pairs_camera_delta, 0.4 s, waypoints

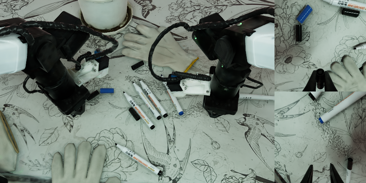R 178 38 717, 0 52 86, 24 -83 50, 29. L -135 37 708, 20 50 84, 69 54 -49, 13. Camera 703, 0 -51 -86

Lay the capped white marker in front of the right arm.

R: position x=-96 y=+49 z=-26 rotation rx=+0.4 ry=+6.7 rz=+10.9 grip=-1 | L: position x=-28 y=+14 z=-20 rotation rx=-2.6 ry=+2.4 rz=-20.7 grip=-13
